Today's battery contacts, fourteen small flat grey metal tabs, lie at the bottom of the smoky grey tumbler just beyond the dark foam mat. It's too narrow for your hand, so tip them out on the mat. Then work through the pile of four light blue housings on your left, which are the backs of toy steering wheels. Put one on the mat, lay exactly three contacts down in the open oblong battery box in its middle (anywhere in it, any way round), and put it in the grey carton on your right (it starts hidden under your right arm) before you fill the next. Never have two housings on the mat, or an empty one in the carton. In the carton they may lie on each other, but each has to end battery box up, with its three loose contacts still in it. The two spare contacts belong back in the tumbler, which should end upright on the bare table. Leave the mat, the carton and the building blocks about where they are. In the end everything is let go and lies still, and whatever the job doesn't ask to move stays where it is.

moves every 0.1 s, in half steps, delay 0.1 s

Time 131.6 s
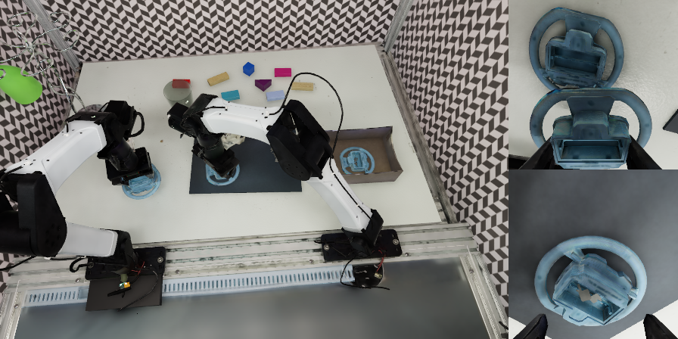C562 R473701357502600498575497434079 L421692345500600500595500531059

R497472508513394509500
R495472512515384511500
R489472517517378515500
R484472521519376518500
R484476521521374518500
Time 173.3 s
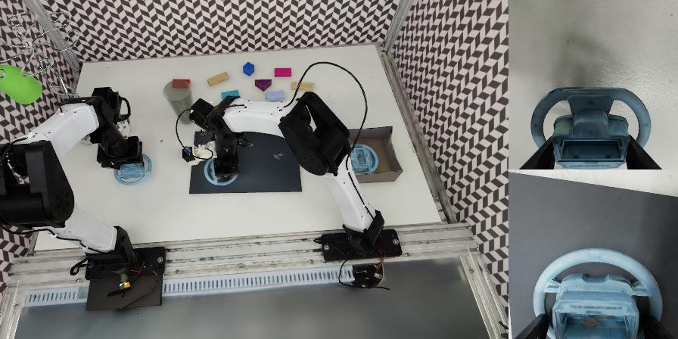C562 R476706361485599493484505599075 L412694356501600500599499512059

R496494506502500500488
R496494506502500500488
R496496506502500500488
R498498504502500500488
R500500502502500500488
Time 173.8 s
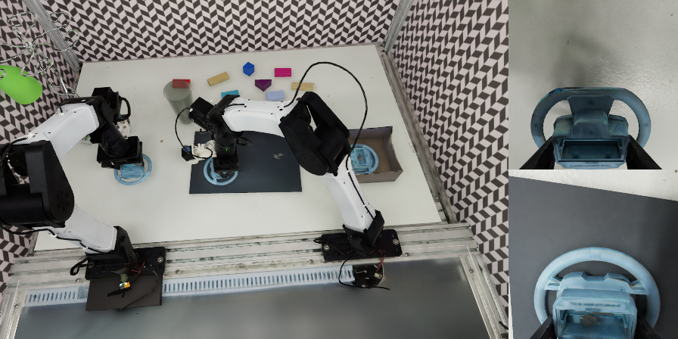C562 R475705362485599493484504599059 L412694356501600500599499512059

R500490502500500500494
R500480500500500500494
R500452500500500500494
R500430500500500500504
R532426501 L514500501500510500500
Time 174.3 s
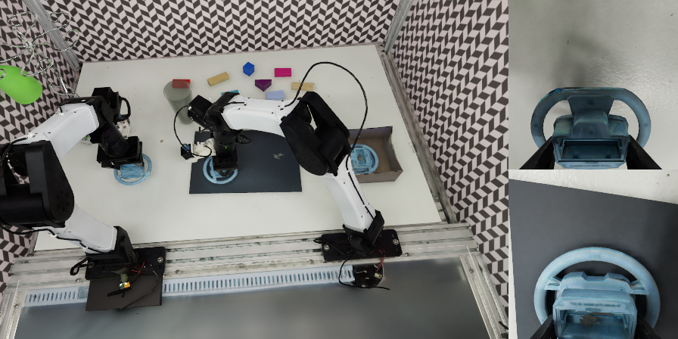C562 R475701362486599493484504599059 L412694356501600500599499512059

R566432499500502500500 L528500502500520500500
R617446498498504498500 L562500505500544500500
R652460503496504496500 L590500505500566500500
R666468504496504496500 L610500509500582500500
R664466502498502498500 L615500512500588500500
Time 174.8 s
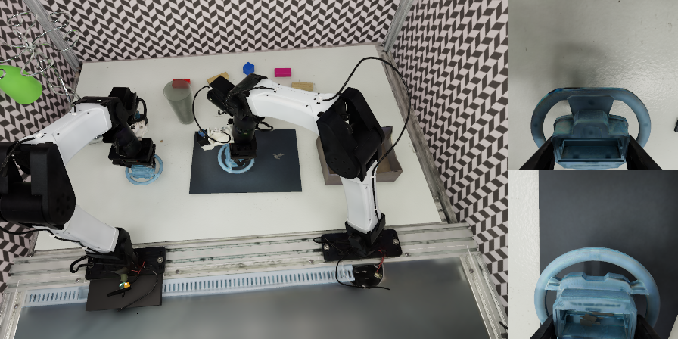C562 R495687364484599496488502599059 L425694355501600500598499482059

R659468497 L617500518500590500500
R657472495496496498500 L617500518500590500500
R657482493494496498500 L617504516500592500500
R660494487492496499500 L617506514500592500500
R660506483490494499500 L619510512500594500500
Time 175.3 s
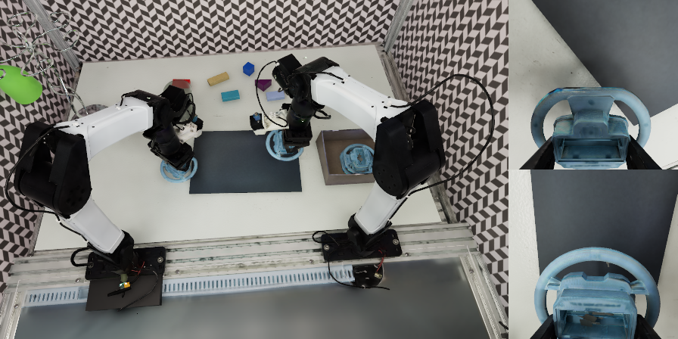C562 R525679367485599500494499600059 L447695357501600499575499434059

R658510481492492501500 L619510514500594500500
R648514482492490501500 L615518512500592500500
R642516482492490503500 L609526511500590502500
R626518484492488505500 L574540506500564502500
R614518483492486505500 L542550505500540502500
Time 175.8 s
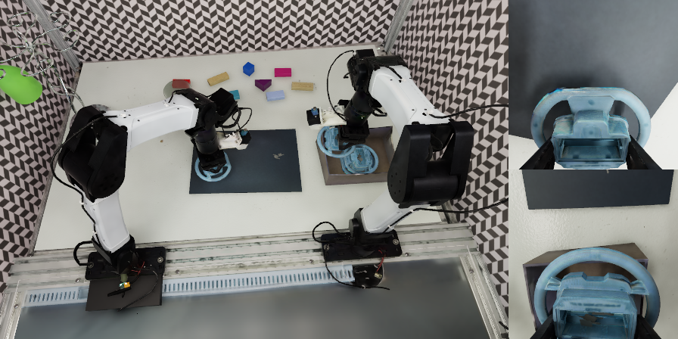C562 R560678368487599501501499600059 L471698359500600499527499404059

R586538485491484507500 L514546505500520500500
R567556488491484507500 L505540506502510500500
R535574491491486507500 L502532504500506500500
R511588493493488507500 L500528502
R498584496495490508500 L500522502
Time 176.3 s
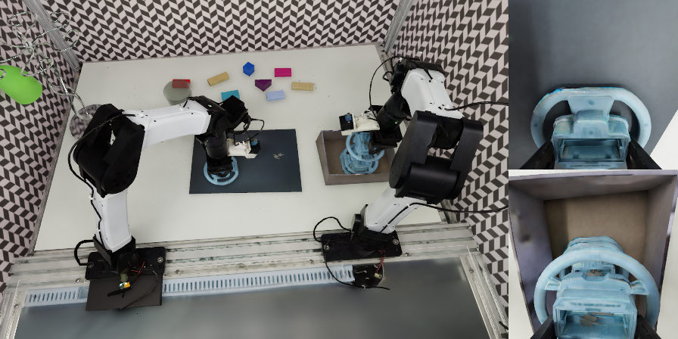C562 R578684366486599499498501600059 L474704360500600499515499401059

R496574502498494506500 L498518500
R496558504498498506500 L498516500
R494550503498498506500 L498516500
R494542498496500506500 L496516498
R493538493495500508500 L496516498
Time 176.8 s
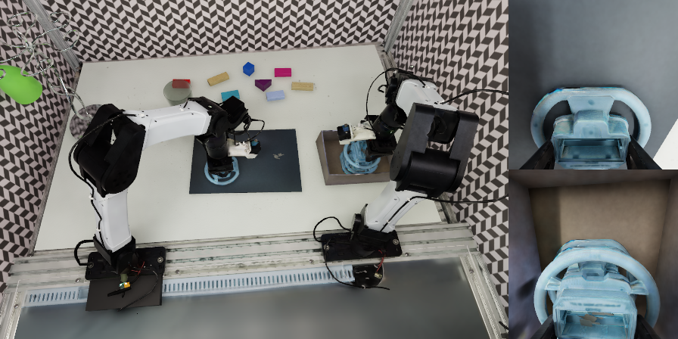C562 R578694367486599499495500600059 L475704360501600500515500401059

R493530491493500507500 L496514498
R491526489493500507500 L498508500
R489524487493500507500 L498506500
R489524487491500507500 L498506500
R489522485491500507500 L498506500
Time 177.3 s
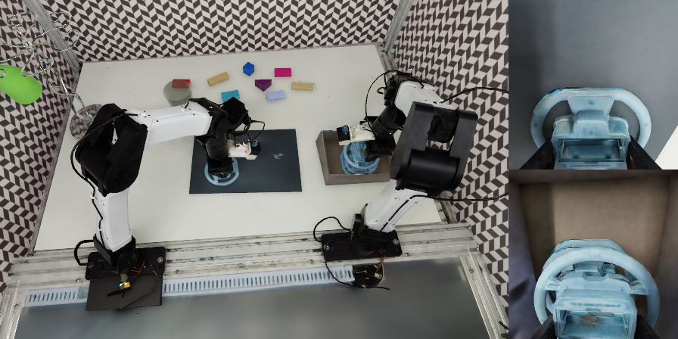C562 R578695368486599500495499600059 L475705360500600499514499401059

R491518489493500507500 L498506500
R493512491496500506500 L498506500
R496504498 L498506500
R496504498 L498506500
R496504498 L498506500
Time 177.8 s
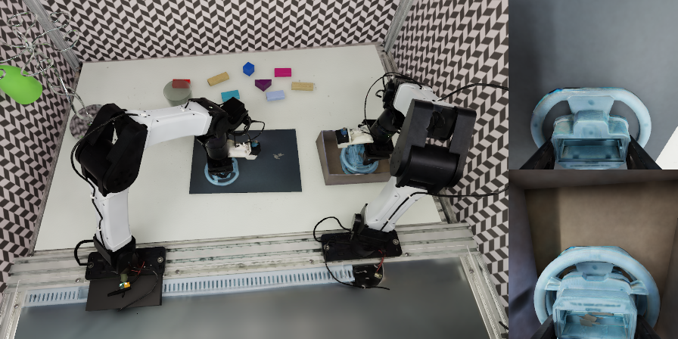C562 R577697366484599497494502600059 L475705360500600499514499401059

R498504498 L498504500
R498502498 L498504500
R498502498 L498504498
R498502498 L498504498
R498502498 L498504500
R498502498 L498504500
R498502498 L498504498
L498504500
R498502498498500500523 L498504500500500502525
R498502498498500500523 L498504498500500502525
R502494500500500498514 L500498500500500500516
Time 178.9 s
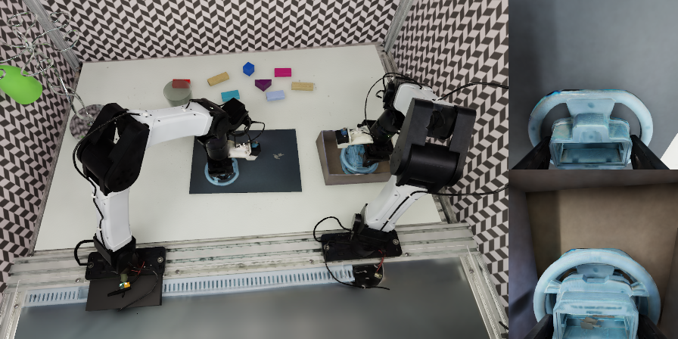C562 R577698366482598496495503600073 L474707360500600498514498401074

R506486504 L500490500
R505468506 L500480502
R503448510 L502472502
R485408507502506494500 L502446502
R466376503503514490500 L500420500
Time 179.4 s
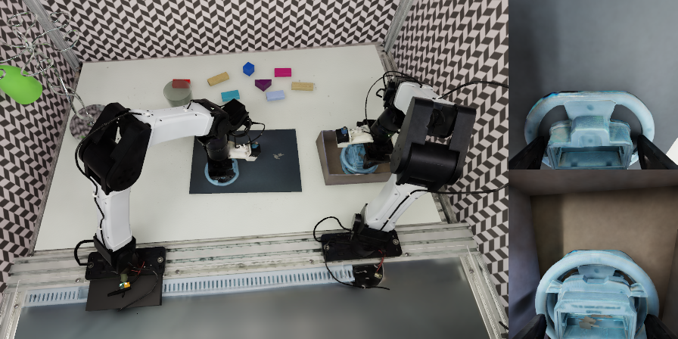C562 R576696366481598495495504600080 L474707360499600498514498401081

R414388491501530486500 L500408500
R379412478500544480500 L500400502506498497500
R363462479498526480500 L466410493506476497500
R368494493500506478500 L433422486508456497500
R380522520504472478500 L396436475506434497500
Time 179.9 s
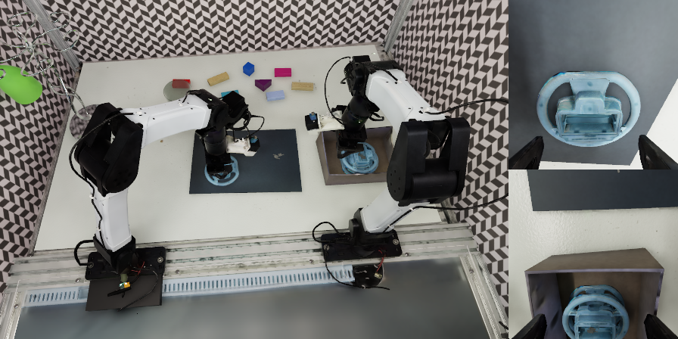C562 R553682365487599496498504600080 L472699359498600496518497402083

R382538544510446479500 L376448468506420497500
R384542563517430483500 L376454468506414497500
R384538567523420488500 L382454470508412497500
R400526564523426492500 L386452474510412497500
R415518559523432494500 L384452472510414499500
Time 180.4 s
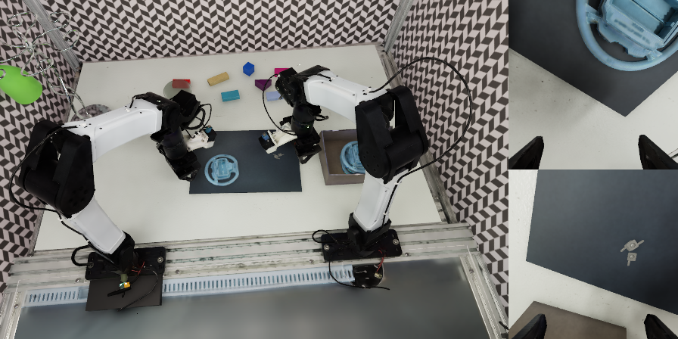C562 R527694368499599489460509591080 L446694353499600495564497423083

R448512548520454496500 L386452470508418499500
R473508538518470496500 L392454467506422499500
R491498531516484497500 L410460470506434499500
R496490530514492497500 L428464472504446500500
R498488526512494497500 L454470478504464500500
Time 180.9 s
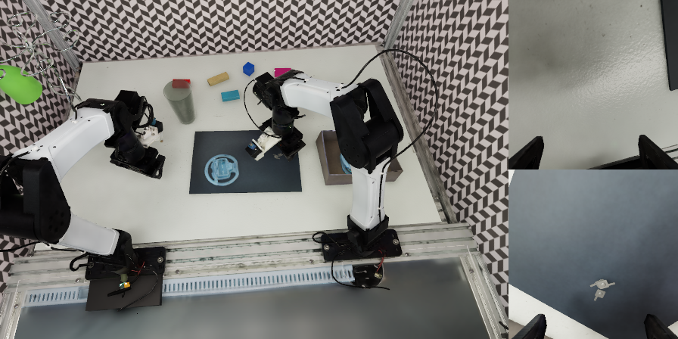C562 R518699372501600493439506579080 L424690349500600498594499465083

R498488522512496497500 L469472481504476500500
R498486522512496497500 L485476485506486500500
R498486524512498497500 L495476490506492500500
R498486520510498497500 L501478492506496500500
R497488514508498499500 L500478494506498500500
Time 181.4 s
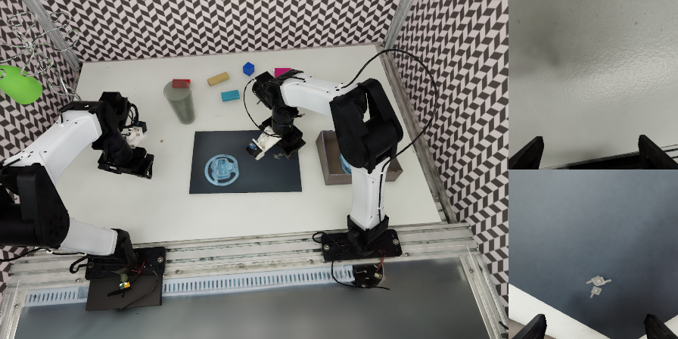C562 R518698374502600497438504578080 L418689347501600497598499478083

R500494506 L500478494506498499500
L500478494506498499500
L500480496506498500500
L500486498
L500494500
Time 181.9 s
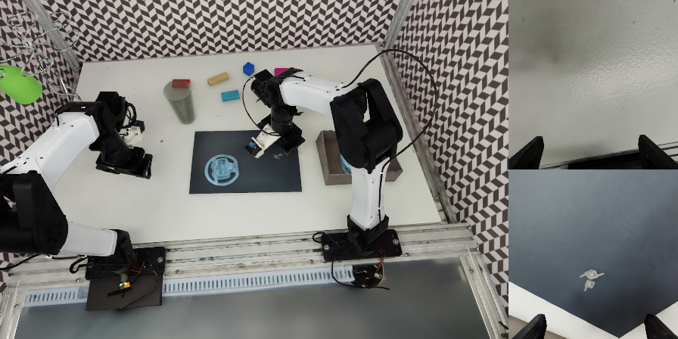C562 R518698375503600498437503578080 L418686345501600499598499479083

L502498504
L501498506
L501498506
L501498506
L500498506
L500498506
L500498506
L500498504
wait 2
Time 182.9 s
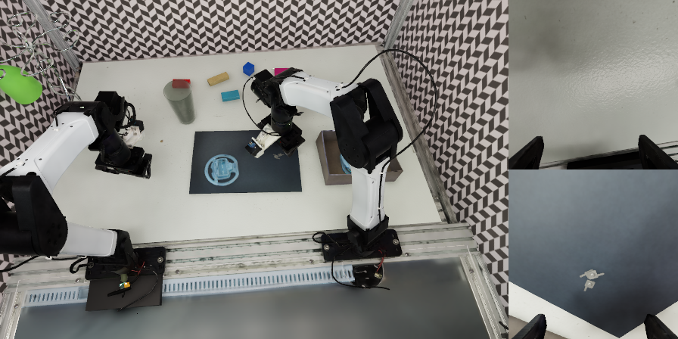C562 R518698375503600498437503578080 L418686345501600499598499480083

hold
R500504498500510500460
R502512496500518500460
R505528490500538500466
R509544485498556500486
R507546487500556500493
